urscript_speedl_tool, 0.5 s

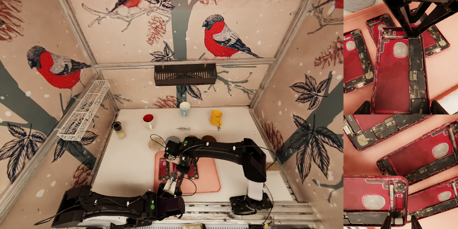R 33 776 297, -5 100 1, 41 1 91, 22. L -27 784 204, 28 70 65, 92 1 -40, 66. Camera 863, -3 74 67, 100 4 0

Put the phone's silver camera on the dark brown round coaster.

speedl(in_tool([-0.005, -0.003, 0.000, 0.00, 0.00, 0.00]), a=5) # right
rq_move(196) # right
speedl(in_tool([0.000, 0.000, 0.000, 0.00, 0.00, 0.00]), a=5) # left
rq_move(185) # left
